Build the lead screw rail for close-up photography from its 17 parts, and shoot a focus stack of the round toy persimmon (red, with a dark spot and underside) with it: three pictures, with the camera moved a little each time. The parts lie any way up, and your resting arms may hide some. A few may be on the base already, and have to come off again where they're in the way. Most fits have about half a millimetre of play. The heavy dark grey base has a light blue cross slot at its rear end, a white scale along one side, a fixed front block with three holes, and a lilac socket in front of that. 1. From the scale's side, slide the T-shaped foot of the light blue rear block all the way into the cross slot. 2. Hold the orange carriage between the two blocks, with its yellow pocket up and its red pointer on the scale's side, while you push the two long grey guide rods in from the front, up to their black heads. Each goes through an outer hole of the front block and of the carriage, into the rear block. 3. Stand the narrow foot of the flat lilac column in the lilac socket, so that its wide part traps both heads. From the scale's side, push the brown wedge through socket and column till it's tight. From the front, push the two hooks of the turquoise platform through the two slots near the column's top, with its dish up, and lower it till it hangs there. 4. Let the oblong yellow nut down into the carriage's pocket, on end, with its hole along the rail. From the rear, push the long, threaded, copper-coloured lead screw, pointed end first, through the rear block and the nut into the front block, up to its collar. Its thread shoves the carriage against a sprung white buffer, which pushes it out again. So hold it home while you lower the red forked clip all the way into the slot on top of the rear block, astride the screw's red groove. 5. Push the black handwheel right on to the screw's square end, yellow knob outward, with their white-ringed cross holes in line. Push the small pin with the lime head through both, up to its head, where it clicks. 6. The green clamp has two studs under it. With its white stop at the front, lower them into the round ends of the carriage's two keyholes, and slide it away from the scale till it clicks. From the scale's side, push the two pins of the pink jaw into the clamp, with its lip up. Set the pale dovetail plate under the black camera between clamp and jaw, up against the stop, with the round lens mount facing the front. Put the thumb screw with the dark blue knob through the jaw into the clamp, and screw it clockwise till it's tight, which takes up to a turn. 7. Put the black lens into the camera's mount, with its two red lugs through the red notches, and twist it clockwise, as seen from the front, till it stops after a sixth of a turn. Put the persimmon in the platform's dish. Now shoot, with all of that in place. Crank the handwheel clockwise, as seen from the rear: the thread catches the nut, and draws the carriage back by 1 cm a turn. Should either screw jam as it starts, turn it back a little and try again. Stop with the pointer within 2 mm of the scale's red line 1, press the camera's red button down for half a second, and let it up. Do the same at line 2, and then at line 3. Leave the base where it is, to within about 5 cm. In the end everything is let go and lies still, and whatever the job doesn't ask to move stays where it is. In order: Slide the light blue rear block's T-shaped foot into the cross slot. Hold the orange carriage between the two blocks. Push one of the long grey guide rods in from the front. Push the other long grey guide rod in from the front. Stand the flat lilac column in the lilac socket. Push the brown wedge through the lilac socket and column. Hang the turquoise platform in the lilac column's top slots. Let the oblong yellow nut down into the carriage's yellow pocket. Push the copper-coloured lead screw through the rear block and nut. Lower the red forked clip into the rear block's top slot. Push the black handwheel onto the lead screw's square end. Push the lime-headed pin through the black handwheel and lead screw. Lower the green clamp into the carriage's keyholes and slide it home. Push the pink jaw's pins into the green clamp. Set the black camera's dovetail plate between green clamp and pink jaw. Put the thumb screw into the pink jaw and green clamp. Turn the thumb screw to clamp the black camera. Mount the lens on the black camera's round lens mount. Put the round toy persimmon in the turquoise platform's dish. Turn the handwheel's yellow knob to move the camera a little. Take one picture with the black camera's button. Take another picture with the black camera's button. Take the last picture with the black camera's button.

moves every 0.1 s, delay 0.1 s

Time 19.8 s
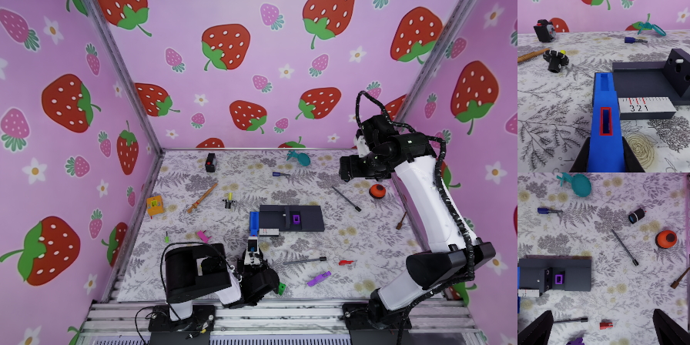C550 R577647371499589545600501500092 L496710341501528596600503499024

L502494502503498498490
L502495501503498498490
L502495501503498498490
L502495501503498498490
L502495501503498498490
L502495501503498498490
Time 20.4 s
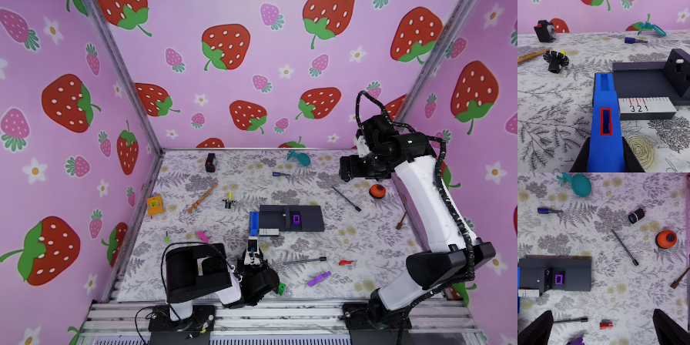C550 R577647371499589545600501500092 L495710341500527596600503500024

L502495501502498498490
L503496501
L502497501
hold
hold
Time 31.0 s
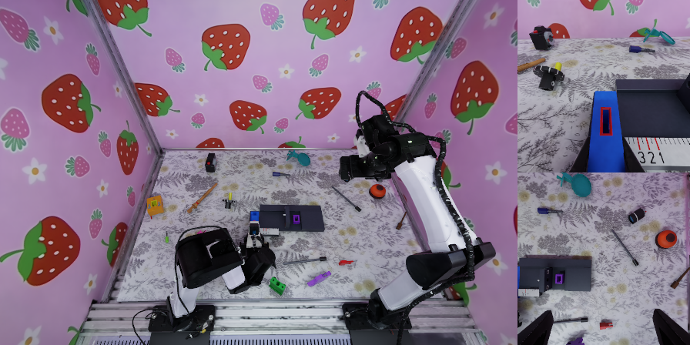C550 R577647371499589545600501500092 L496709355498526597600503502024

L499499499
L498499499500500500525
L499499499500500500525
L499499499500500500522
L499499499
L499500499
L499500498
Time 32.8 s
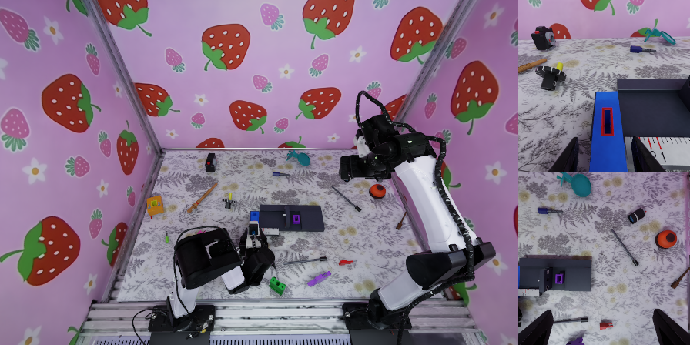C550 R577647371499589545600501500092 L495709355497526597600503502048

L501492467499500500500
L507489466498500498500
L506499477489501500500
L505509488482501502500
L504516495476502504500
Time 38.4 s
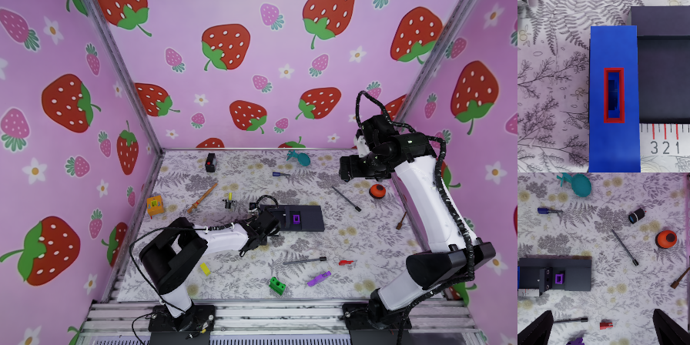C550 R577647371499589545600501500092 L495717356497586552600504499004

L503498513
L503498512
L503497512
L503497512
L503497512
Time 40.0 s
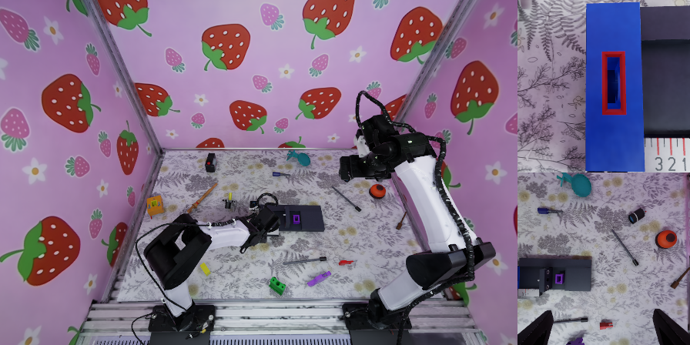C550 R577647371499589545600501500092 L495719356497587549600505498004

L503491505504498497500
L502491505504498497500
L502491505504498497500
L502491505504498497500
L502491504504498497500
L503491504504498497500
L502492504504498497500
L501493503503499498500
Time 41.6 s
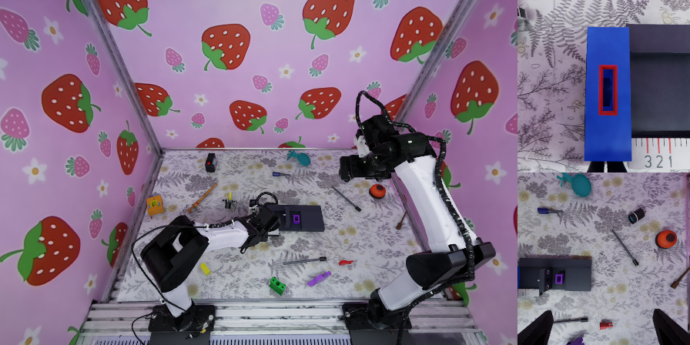C550 R577647371499589545600501500092 L496716358499585553600502500004

hold
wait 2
L499494493
L498487486
L499472483500499500540
L500461483500499499540
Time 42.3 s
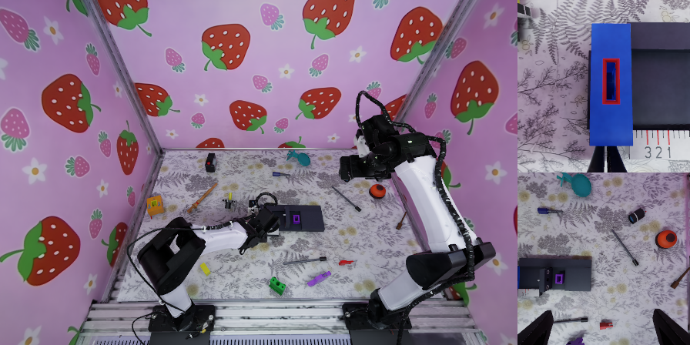C550 R577647371499589545600501500092 L496712355500584554600501499021

L484457497497497501540
L468455512495495502530
L460465520494494503522
L457477520493496504507
L464487515491499505500
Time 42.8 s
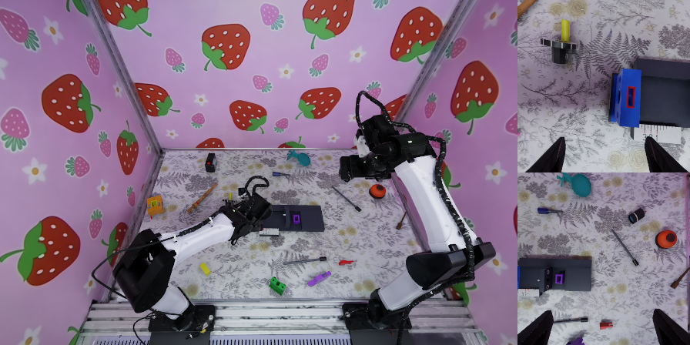C550 R577647371499589545600501500092 L483696361494585552599501510073

L466491515491501504500
L467490518492501502500
L467493519492501502500
L468495518492501501500
L468496518492502501500
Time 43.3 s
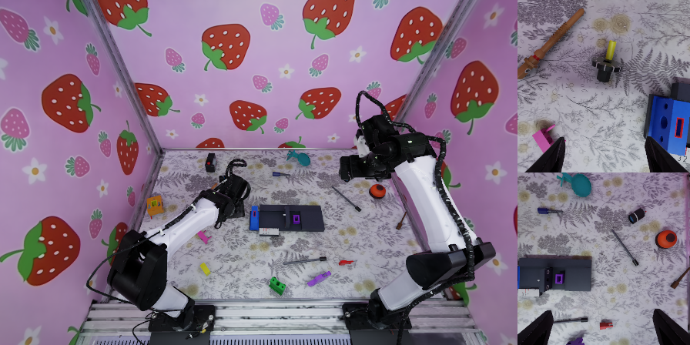C550 R577647371499589545600501500092 L468692368488588547599504517073

L467499517492502501500
L466500516492502500500
L466501515493502500500
L466501515493502499500
L465502514493502499500
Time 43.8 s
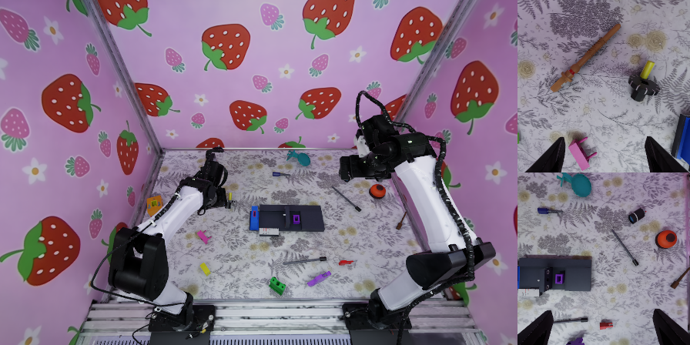C550 R577647371499589545600501500092 L451690375485590541597507522073

L464502513493502498500
L464503512494502498500
L464504510494502497500
L464505509495502497500
L464505509495502497500
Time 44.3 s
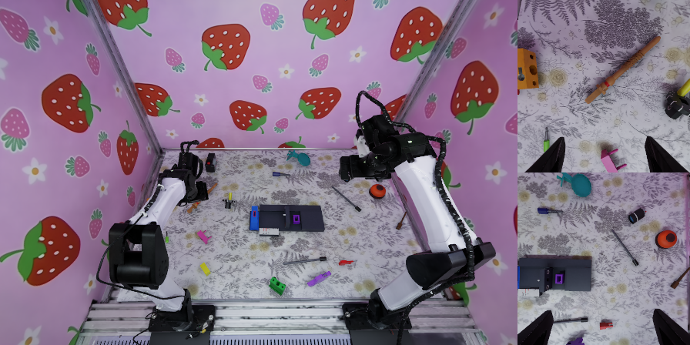C550 R577647371499589545600501500092 L433690378483592535596507527073

L463506508495503496500
L463507507495503496500
L462509506495503496500
L463510504496503495500
L463511503496503495500
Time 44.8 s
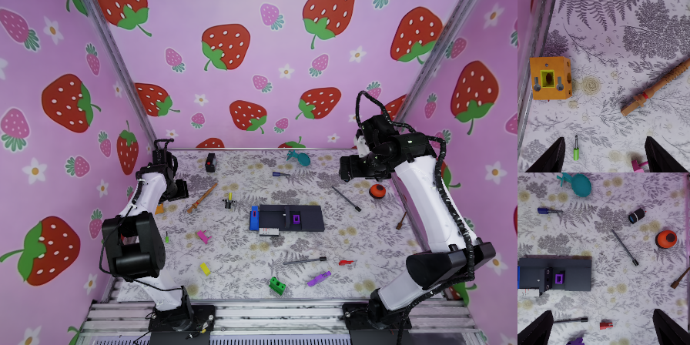C550 R577647371499589545600501500092 L415692379483594530595507531073

L463512502497502495500
L464513502498502495500
L468514502498503495500
L473513503499503495500
L480511505500504495500
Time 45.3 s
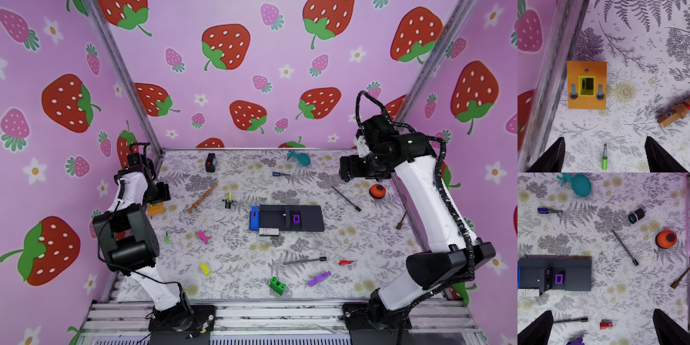C550 R577647371499589545600501500092 L399696377484596525593506535073

L485511507501504496500
L488511508501504496500
L490511509501503497500
L491510510502503497500
L492509510502503497500
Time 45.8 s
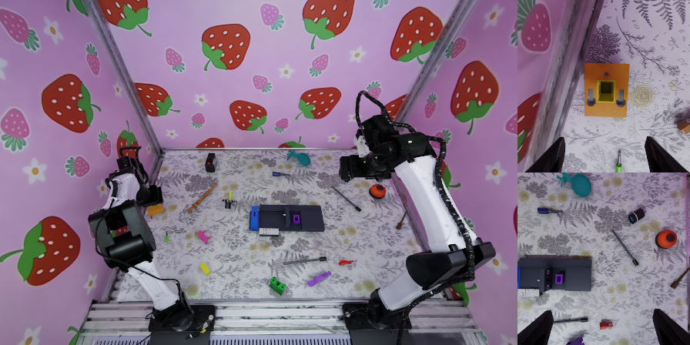C550 R577647371499589545600501500092 L394699376486596524594505535073

L493507510502503497500
L497507507501502497500
L501506505500502497500
L504506504500502497500
L504506504500502497500
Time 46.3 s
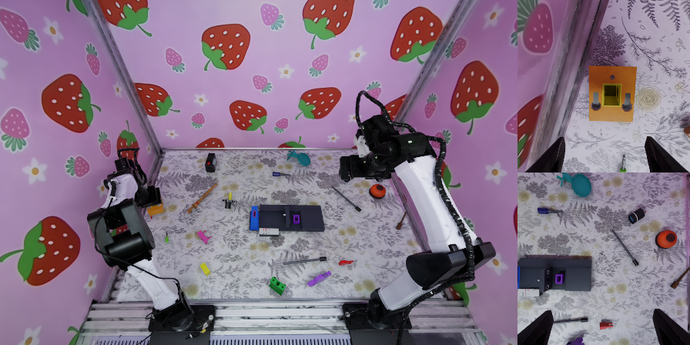C550 R577647371499589545600501500092 L392700377487596524594504535073

L503506504500502497500
L503506503500502497500
L503506503500502497500
L503506503500502497500
L503506503500502497500
L503506503500502498500
L502505503
L501504503
L500502502
hold
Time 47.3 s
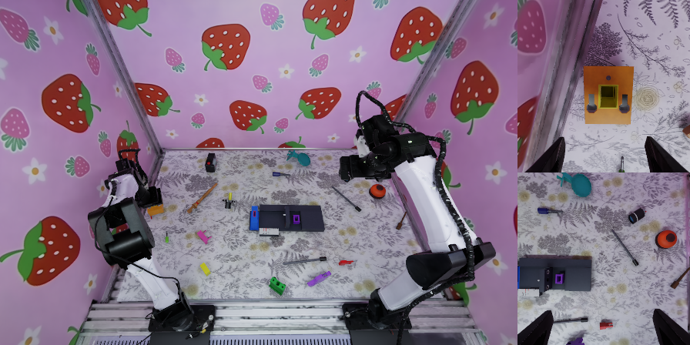C550 R577647371499589545600501500092 L393702377489597524594503533073

L499498501
L499498501
L499498501
L499498501
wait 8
L501503500
L502506500499500499500
L503508500
L503510500
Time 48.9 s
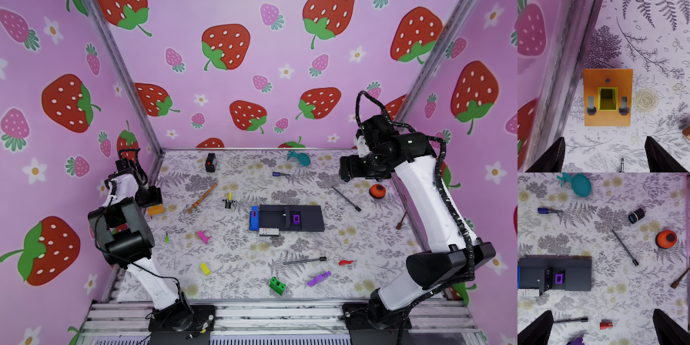C550 R577647371499589545600501500092 L393702378489596524594503533073

L504512500498500499500
L505513501
L507515501497500498500
L507513501498500498500
L506513500
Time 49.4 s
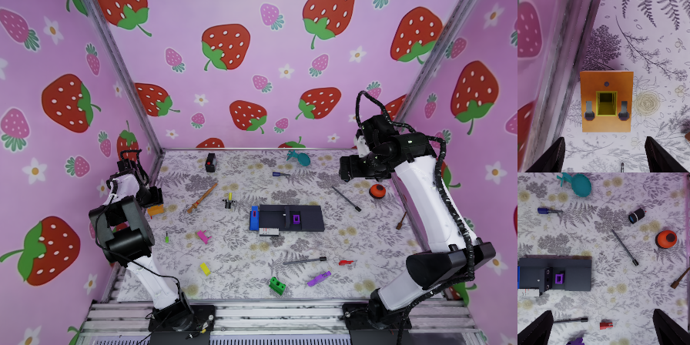C550 R577647371499589545600501500092 L393705379490597523595503532073

L505512499498500498500
L506515498498499498500
L506516497497499498500
L506516497497499498500
L506517497497499498500
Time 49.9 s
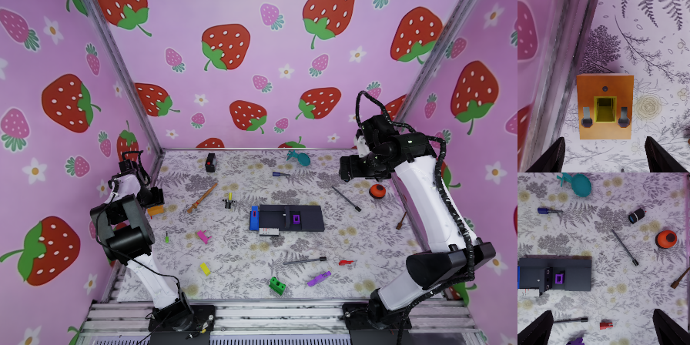C550 R577647371499589545600501500092 L393706379489597524595503532073

L506518497497499498500
L506518497498499498500
L506519497498499498500
L506518497498499498500
L505518497498499498500
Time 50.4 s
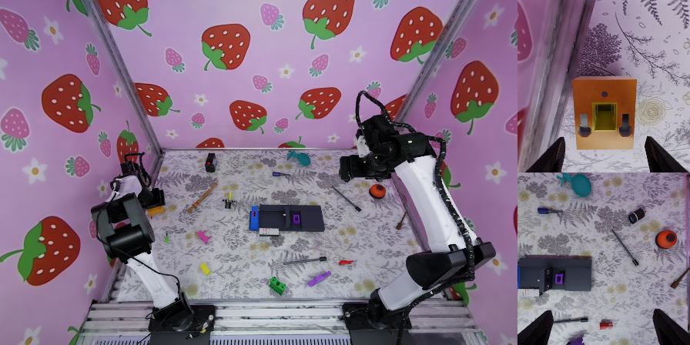C550 R577647371499589545600501500092 L393710380489597524595503532073

L505518497498499498500
L506517497498499498500
L504514497
L502509498499499499500
L500506499
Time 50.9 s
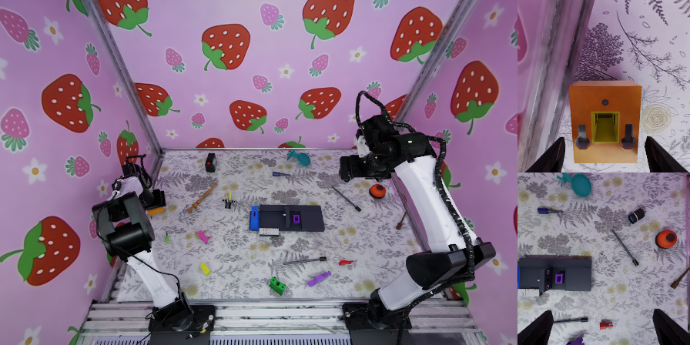C550 R577647371499589545600501500092 L393712381489597524595503532073

L500504499
L500505498
L501504498
L501504499
L501504499
L501504499
L501504498
L501502499
hold
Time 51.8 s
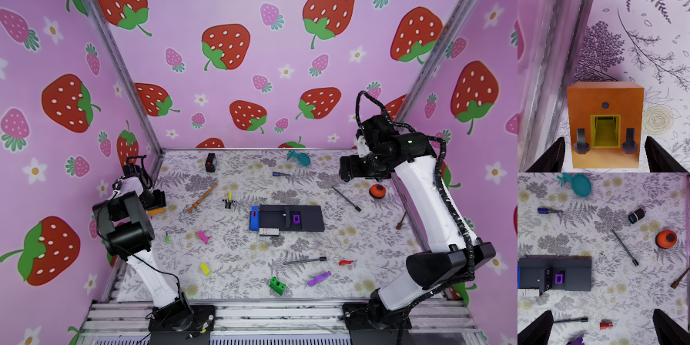C550 R577647371499589545600501500092 L393713381490597523595502532073

hold
L501501499500499500460
L501501499500499500460
L500501499500500500460
L500501499500500500460
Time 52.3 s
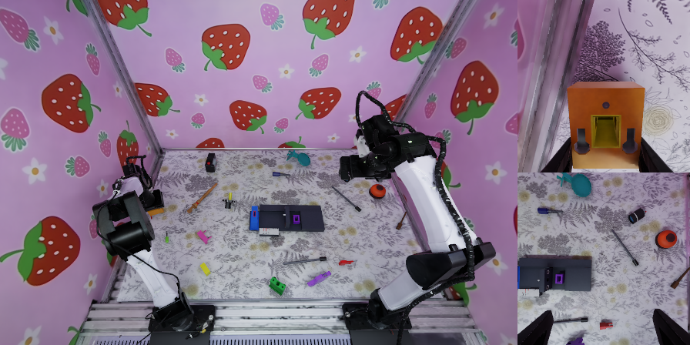C550 R577647371499589545600501500092 L393713381490597523594502533056

L500501499500500500460
hold
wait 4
R500505496499493499460 L499486500501500500490
R499510492498485498460 L497471502502499501490
R498510492499485498460 L497470502
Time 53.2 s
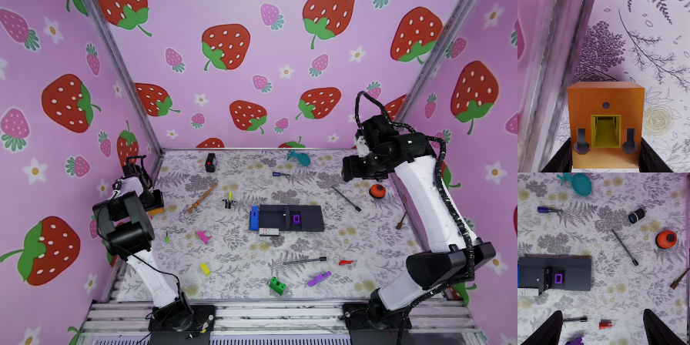C550 R577649369497591542600500507049 L393712380490597522594502533056

R497510492500483498477 L508462509
R496510492500481497486 L518456514503501503490
R496510494500482498500 L519458514503501503490
R496510494500482498500 L528459516504503503490
R496512494500482498500 L532462515504502503490
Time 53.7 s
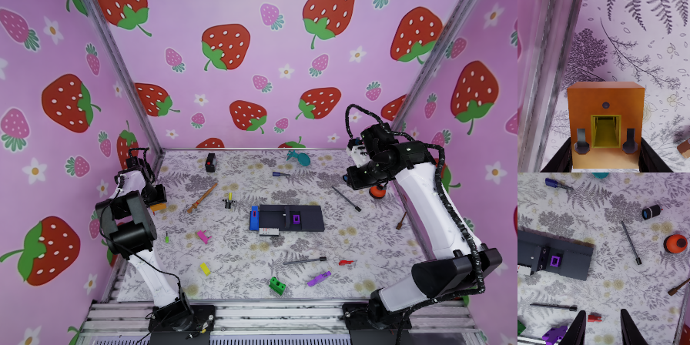C550 R576653366492592539597498524031 L399706384491597522595502531056

R496513493500481498500 L535464514503502502490
R495514492500481499500 L538464515503502503490
R495514492501480499500 L538464514504501503490
R495514492501480500500 L537465512504501503490
R494515492501480500500 L538466510504501502490
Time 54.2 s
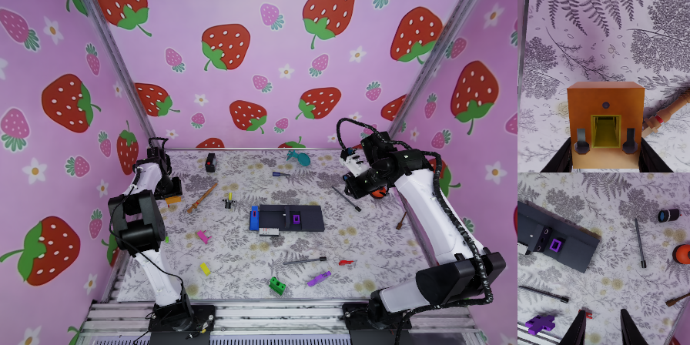C550 R575660361486593534588496547031 L418701389493598520597501525056

R494515492501480500500 L537465510505501502490
R493516492500480500500 L537466509505501503490
R493517491500480500500 L539467506505501503490
R494517490500480501500 L540467505505501503490
R494518489500480501500 L539467504505500502490
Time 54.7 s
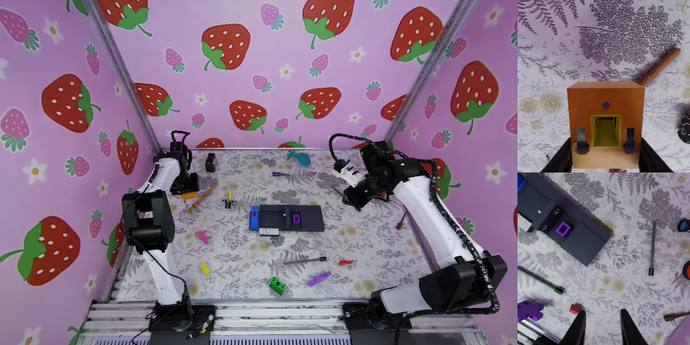C550 R574668357481594528575496565031 L435698391494598520598502519056

R494518489501480502500 L538467503505500502490
R493519488501479502500 L538468501505500502490
R493519488501480502500 L538470499505501502490
R492519488501480503500 L539471497505501502490
R492519487501480503500 L539471496505501502490
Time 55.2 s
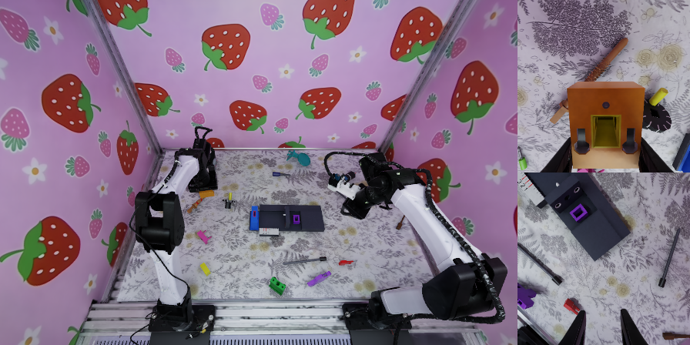C550 R573675353475594523561497579031 L451695390495598520599502515056

R492520486500480503500 L537471496505500502490
R492520485500480504500 L538471494505500502490
R492521484500480505500 L537474493505500502490
R492522483500480505500 L537476491505501502490
R491522482501480505500 L536478489505501501490
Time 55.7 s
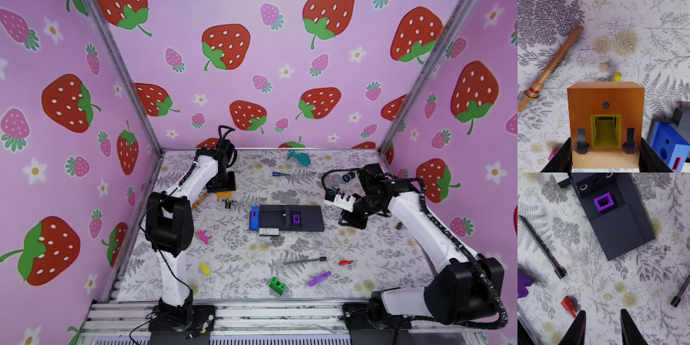C550 R571684348469594515541499591031 L469692387496598521599502510056

R491522482501479506500 L536478488505501501490
R491521482501480506500 L535478489505500501490
R491522480501480507500 L536477487505501501490
R490523479500480507500 L536478486506501501490
R490524477500481507500 L535481485505501501490
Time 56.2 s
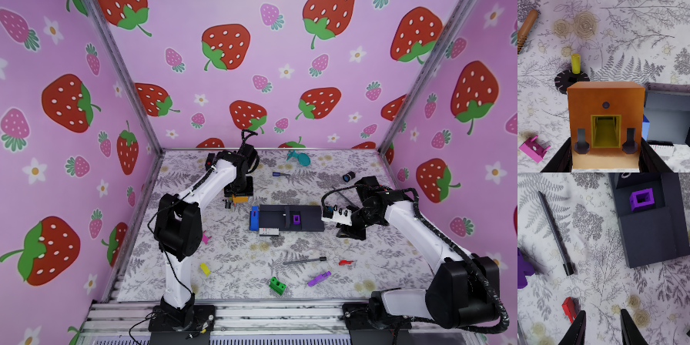C550 R570694341463593507520500598031 L486691380497598522600502505056

R489524476500481508500 L533485482505500501490
R487526474500480508500 L532488481505500501490
R486525474500480509500 L531491481505500502490
R486522477500483508500 L528495482505500502490
R487519481499487507500 L523498485504500501490
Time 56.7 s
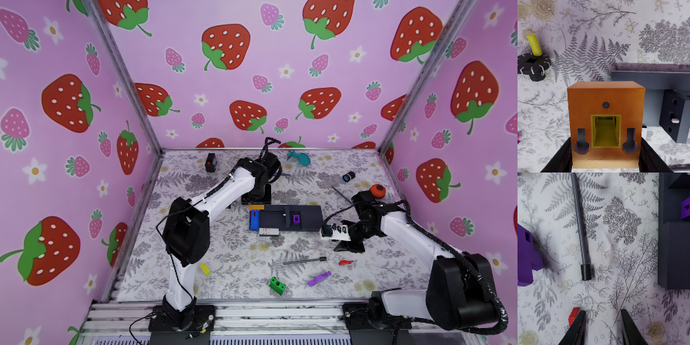C550 R568705333457590500499500600031 L501690371498597523600502500056

R488516484498490506500 L517501489504499501490
R489513486497492506500 L512500493504499501490
R491511488497494505500 L508498497505499502490
R493506489496496504500 L505500499504499502490
R494503491496497503500 L503502500504499502490
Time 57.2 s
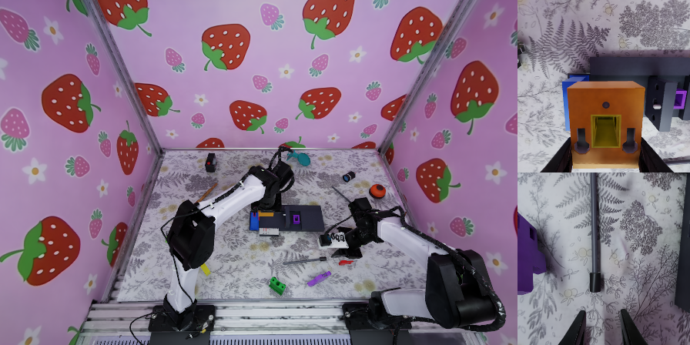C550 R566709331455589498491498600031 L508692366499597524600501499056

R495501491496498503500 L501505500504499502490
R496501491495498503500 L502505500504499502490
R496501491495499503500 L503503501504500502490
R496500491495499502500 L503501502504500501490
R496500491495499502500 L502499502503500501490
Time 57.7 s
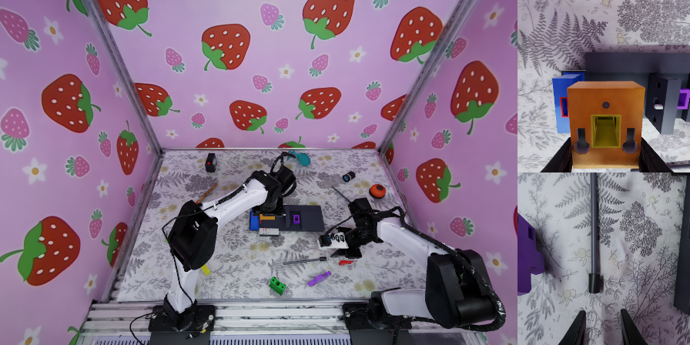C550 R566709332455589498491497600031 L509696365499597525600501499056

R496500491495499502500 L501499501
R496500491495499502500 L501496501
R497500492495499502500 L501496501
R498500493496500502500 L501496501
R498500496 L500496502
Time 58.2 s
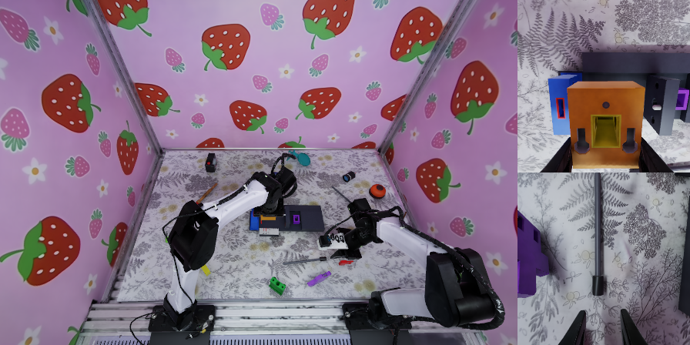C550 R565710330453588495490501600031 L509696365500597525600501499056

R499499498 L500497502
L500497502
L499497502
L499497502
L500497502
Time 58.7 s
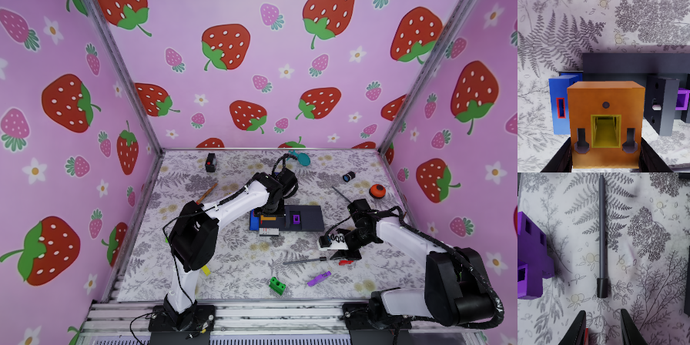C550 R565709329453588494490501600031 L509696365498596526600502499056

L500497502
L500498501
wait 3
R500503500
R499506500500501500500
R499507500
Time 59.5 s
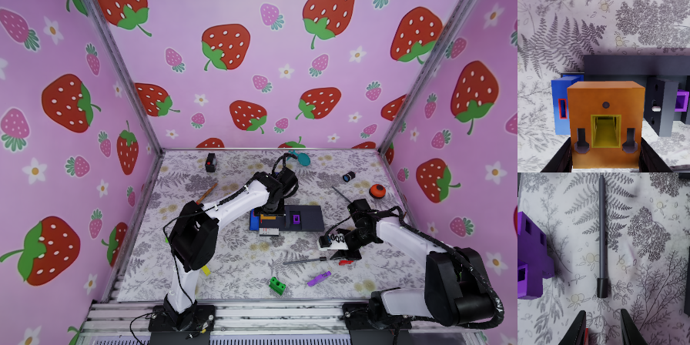C550 R564710330453588494490501600031 L509696365498596527600503499056

R498509499
R497511499
R497510498
R497511499
R496511500
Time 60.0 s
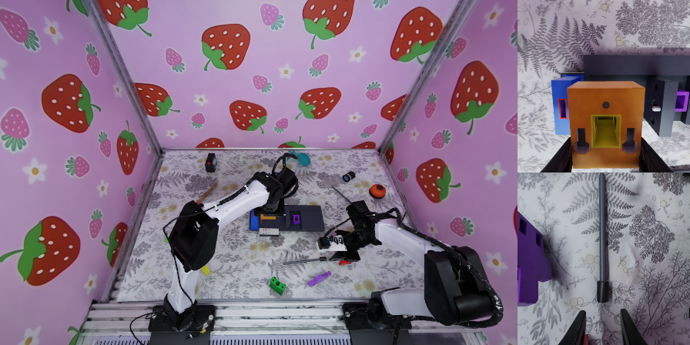C550 R564712329453588495490501600031 L509696365498596527600503499056

R496511500
R496511500
R497511500
R497511500
R497511500
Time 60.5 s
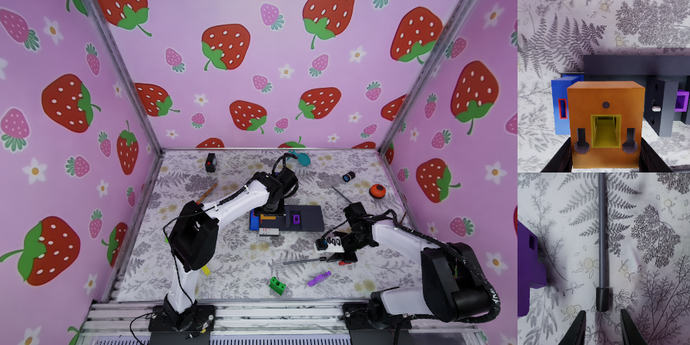C550 R562715329452588494490501600031 L509696365498596527600503499056

R496511500501501499500
R497511500
R497511500
R498512502
R498511502
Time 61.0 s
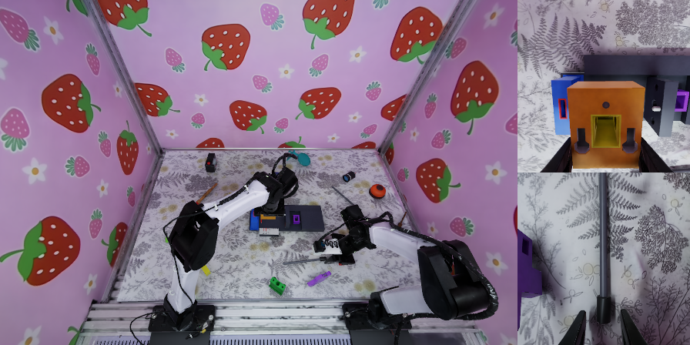C550 R561718329452588495490500600031 L509696365498596527600503499056

R498509501
R499506500501500500500
R500505500
R501505499
R500504500
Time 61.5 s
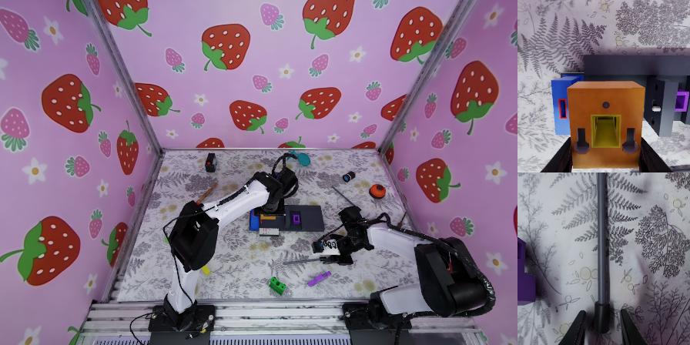C550 R560718329452588496490500600031 L509696365498596527600503499056

R500503500
R501503499
R501502499
R501502499
hold
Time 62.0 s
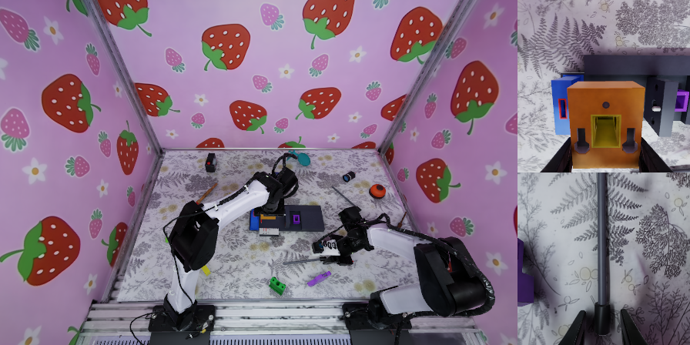C550 R560719329452588496490500600031 L509696365498596527600502499056

hold
hold
R500500500500500499469
R500500500500500499469
R500500500500500499487
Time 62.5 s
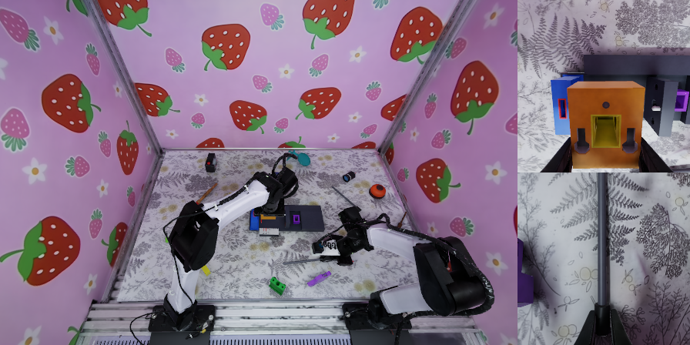C550 R560719329452588496490500600013 L509696365498596527600502499056

R501500500500500499488
R501500500500500499487
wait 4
L500503500499500499490
L499506501
L499509501498500499490
L499509500
L498509501
L498511502
